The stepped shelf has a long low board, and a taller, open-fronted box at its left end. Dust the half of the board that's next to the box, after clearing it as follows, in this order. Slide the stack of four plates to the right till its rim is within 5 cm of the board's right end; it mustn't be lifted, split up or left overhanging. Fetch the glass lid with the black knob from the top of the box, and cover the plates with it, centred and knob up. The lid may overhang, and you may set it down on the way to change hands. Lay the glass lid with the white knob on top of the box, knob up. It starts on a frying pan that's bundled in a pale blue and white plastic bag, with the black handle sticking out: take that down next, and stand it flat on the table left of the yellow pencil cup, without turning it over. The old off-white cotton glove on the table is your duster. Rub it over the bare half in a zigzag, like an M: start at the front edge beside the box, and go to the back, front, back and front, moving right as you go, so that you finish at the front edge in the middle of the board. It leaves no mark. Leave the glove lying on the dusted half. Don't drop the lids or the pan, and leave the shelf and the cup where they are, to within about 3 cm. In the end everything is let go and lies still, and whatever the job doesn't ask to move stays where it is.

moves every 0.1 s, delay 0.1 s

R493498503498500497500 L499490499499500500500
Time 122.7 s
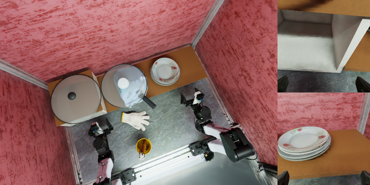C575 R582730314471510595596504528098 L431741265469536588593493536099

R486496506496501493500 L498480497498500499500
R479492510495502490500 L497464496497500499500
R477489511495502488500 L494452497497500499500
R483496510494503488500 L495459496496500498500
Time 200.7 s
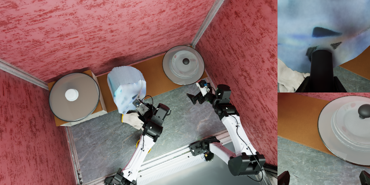C575 R585719313449561560577500564097 L501710283467573560572478566033

L476473453503497498490
L475475451503497499490
L474482450
L473489450499497502490
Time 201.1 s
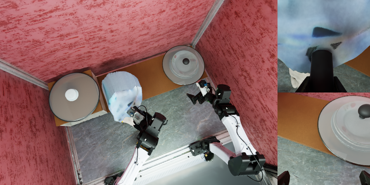C575 R585719313449561560577500564097 L495702271468571563569472567033

L473494450497497502490
L473496450496497502490
L472497450496497503490
L470497450496496503490
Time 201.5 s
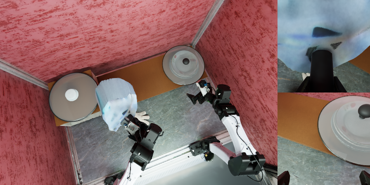C575 R585719313449561560577500564097 L489699259467571563567470568033

L468498450496496504490
L467500450496495505490
L465503450495495505490
L464505451494495506490
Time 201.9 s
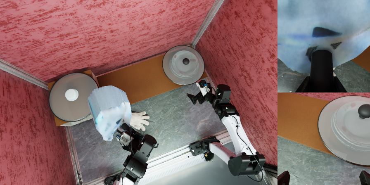C575 R585719313449561560577500564097 L481695247466570563563467570033

L464507452494495506490
L462508453493494506490
L461510454493493507490
L459511455492492507490
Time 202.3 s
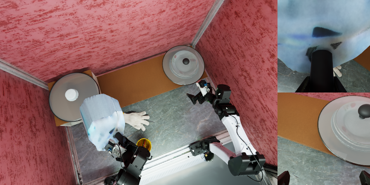C575 R585719313449561560577500564097 L473693236465570563560465572033

L457513455491492507490
L456514456491491507490
L456515457490492507490
L458517457490493507490
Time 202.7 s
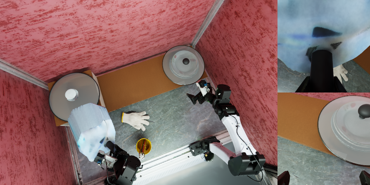C575 R585719313449561560577500564097 L462693226459569560551463578033

L460518459489494507490
L465523460488496506490
L469528463487497505490
L478539470486500502490
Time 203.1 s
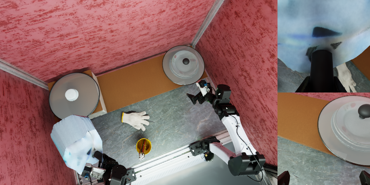C575 R585719313449561560577500564097 L447694214447566553541465584033

L487546479487503499490
L500553492489508496490
L508555504492511494490
L513555512495512492490
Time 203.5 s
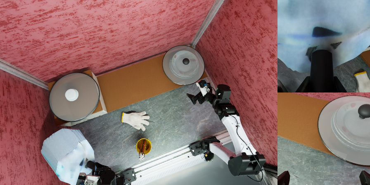C575 R585719313449561560577500564097 L440706203441569543536475590033

L514553516498511491490
L513550515500509492490
L512548514502507492490
L511547514503507492490
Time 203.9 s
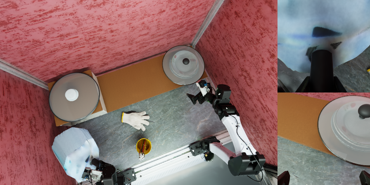C575 R585719313449561560577500564097 L441722204445573541540479589033

L511548515503506492490
L511548515503506492490
L511545515503506492490
L511533515504506492490
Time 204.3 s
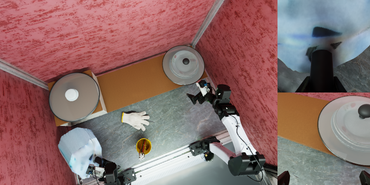C575 R585719313449561560577500564097 L441736204447575540539480590033

L511527515505506492490
L510524515505506493490
L510521515505506493490
L511521513504506493490
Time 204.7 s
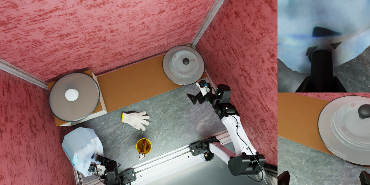C575 R585719313449561560577500564097 L441743204447575540539479590033

L511520513503506492490
L511519513504506492490
L511516512504506492490
L512515512504506493490
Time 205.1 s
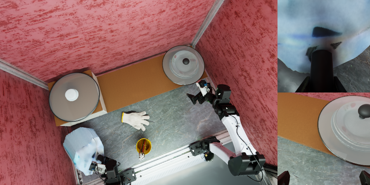C575 R585719313449561560577500564097 L441747204448576540538479590033

L512515512504506493490
L512516513504506493490
L511517512504506493490
L512514512504506493490
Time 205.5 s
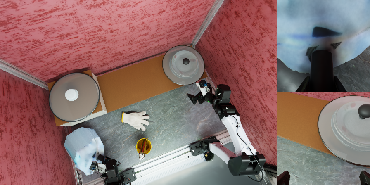C575 R585719313449561560577500564097 L441749204448576539538480590033

L512511512504506493490
L512508513504506493490
L511508512504505493490
L511508512504506493490
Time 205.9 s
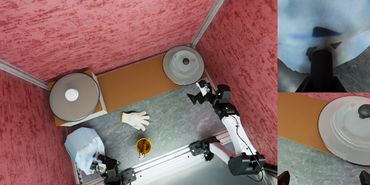C575 R585719313449561560577500564097 L441750205448576540539479590033

L511508511503506493490
L512508510503506493490
L510506508502505494490
L507503506502503496490
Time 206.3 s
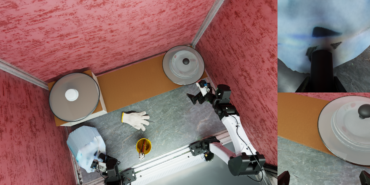C575 R585719313449561560577500564097 L442752207452577543541476588033

L505502504501502497490
L503502501
L502502500
L502502499
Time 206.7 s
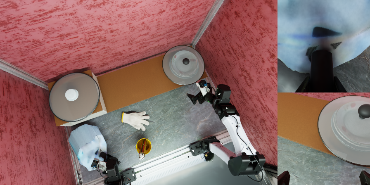C575 R585719313449561560577500564097 L443752208454577545541474587033

L501502498
L501502498
L501502498
L501502498
L501502498
L501502498
L501501498
L501502498
L501502498499500499533
L501502498499500499533
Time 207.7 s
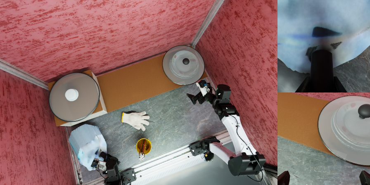C575 R585719313449561560577500564097 L443751208454576546541473587035

L502503498498501499529
L506513489492501497500
L507515486490501496500
L506515485490501496500
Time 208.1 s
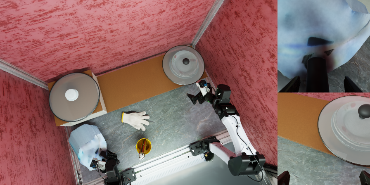C575 R585719313449561560577500564097 L442748211452572550542468585065

L506514486491501496500
L505511489493501497500
L505509493495501497500
L504497494497500498500
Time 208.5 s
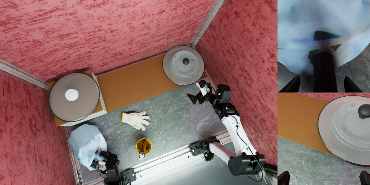C575 R585719313449561560577500564097 L443751208453576546542473587065

L503487496
L502469495
L501455495
L503456497500504500500
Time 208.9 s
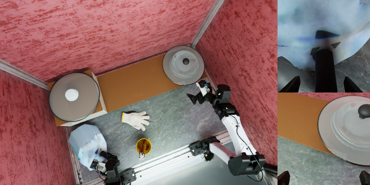C575 R585719313449561560577500564097 L443743207454576546542473587065

L505465498498507501500
L510483504496513503500
L513493511496519505500
L515498518497523506500
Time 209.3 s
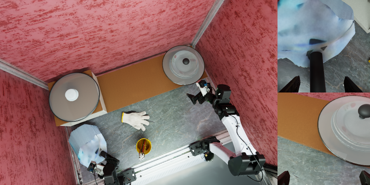C575 R585719313449561560577500564097 L446734209458576549550474583065

L514497522499525507500
L515496526501526507500
L517496529502528508500
L518496531503529508500
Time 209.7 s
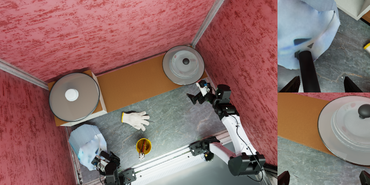C575 R585719313449561560577500564097 L450733214466575557569479569065

L518497531503529508500
L518497531504529508500
L519496532505529508500
L519496532506530508500
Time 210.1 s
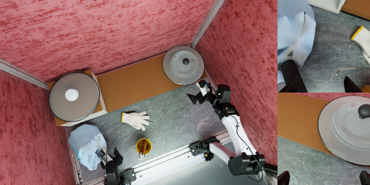C575 R585719313449561560577500564097 L456733221478574564586484548065

L519495532507529508500
L519494532507529508500
L520493533508530507500
L519492533509530507500
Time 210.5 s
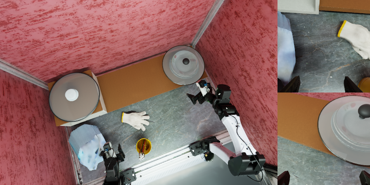C575 R585719313449561560577500564097 L461733228491572569597489524065

L519492532510530507500
L521492532511530507500
L522493531512530507500
L521495531513530507500
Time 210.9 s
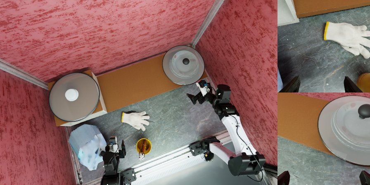C575 R585719313449561560577500564097 L466734236507570571600493497065

L520497530513530506500
L521499529514530506494
L522499529514531506494
L522499528515531505493
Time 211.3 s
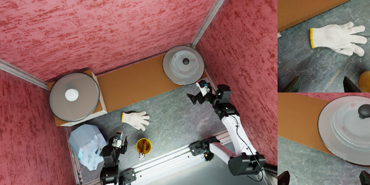C575 R585719313449561560577500564097 L472738243523569569596497471059

L522497528516530505500
L521495529517530504495
L522492530518530504500
L521489531520530503495
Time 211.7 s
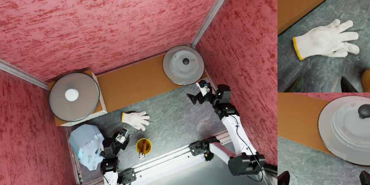C575 R585719313449561560577500564097 L478743249539567563585500447054

L520487532520529503500
L516485525518523502500
L514486521517521501500
L514487517515519501500
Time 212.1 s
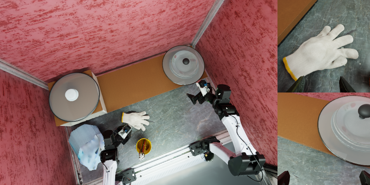C575 R585719313449561560577500564097 L482744255552562559571508430051

L513491517513518500500
L512492515512516500500
L509490511511512499500
L509490509510511499495
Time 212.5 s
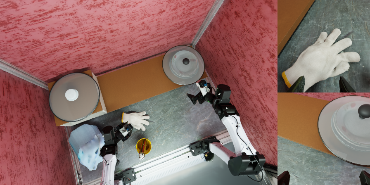C575 R585719313449561560577500564097 L484745259558560555561512422051

L509490509510511499495
L509492511509511499500
L509493511509512499500
L509492509508510499500
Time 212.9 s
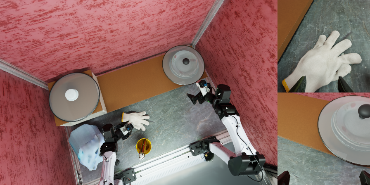C575 R585719313449561560577500564097 L486745261562558553556515418047

L508492506507508498500
L507492502506506498500
L506492502505505498500
L506493502505504498500
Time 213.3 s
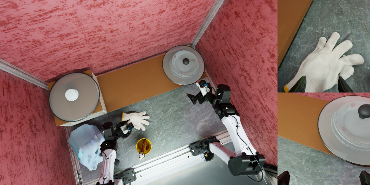C575 R585719313449561560577500564097 L486745262563557552553517417047

L506493502505504498500
L505493502504504498500
L503495501503503499500
L501497501
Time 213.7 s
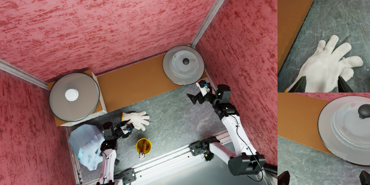C575 R585719313449561560577500564097 L487743262566555552550519416047

hold
hold
hold
hold
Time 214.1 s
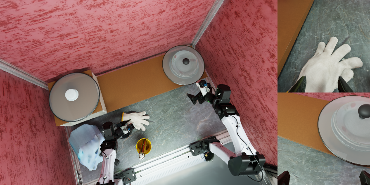C575 R585719313449561560577500564097 L488743262567554552549520415047

L502508502
L505515503
L508525505499498500500
L510532504499497500500
L506527502498496500500
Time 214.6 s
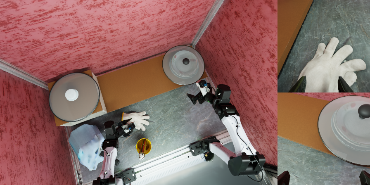C575 R585719313449561560577500564097 L491748264568553551548520415047

L502524502499496501500
L499520504500496502500
L498517502500496502500
L499519499498496502500
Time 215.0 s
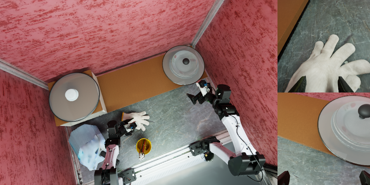C575 R585719313449561560577500564097 L492754265568553551548520415047

L499517498498497502500
L498515498498497501500
L497513497498497501500
L497510496498497501490
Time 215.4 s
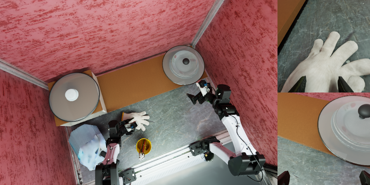C575 R585719313449561560577500564097 L492756266568552552549521415047

L497509496497497501490
L497510495497497501485
L497510494496497501490
L498509495497497501487
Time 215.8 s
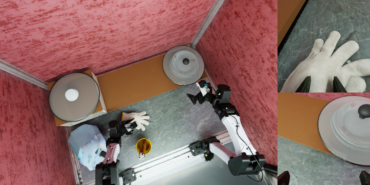C575 R585719313449561560577500564097 L492757266568552552549521415028

L497507497497497501492
L497507497497497501488
L498507497498498501492
L499505498498499501482
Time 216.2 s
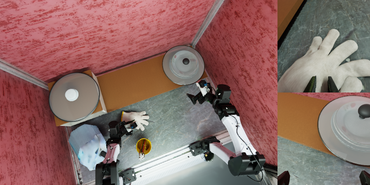C575 R585719313449561560577500564097 L492758265566553553550520416013

L499504498499499501486
L499504498498499501491
L500504498498500501491
L500503498498500500491
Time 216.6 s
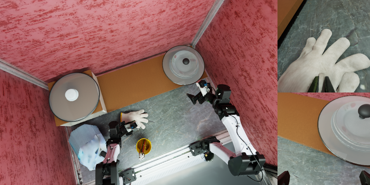C575 R585719313449561560577500564097 L492758265566553553551521416009

L500499498
L500494498
L500491498
L500487498
L500487499
L500488501
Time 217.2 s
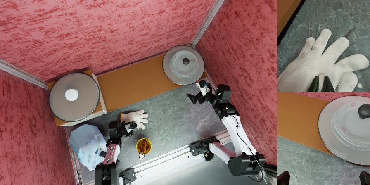C575 R585719313449561560577500564097 L492758264566555552551518416009

L500489503
L500489504
L500488504
L500489505503500500491
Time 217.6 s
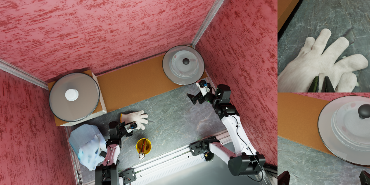C575 R585719313449561560577500564097 L492757263566556551551517416009

L500490505504500500491
L500493505503500500491
L500496503
L500497503
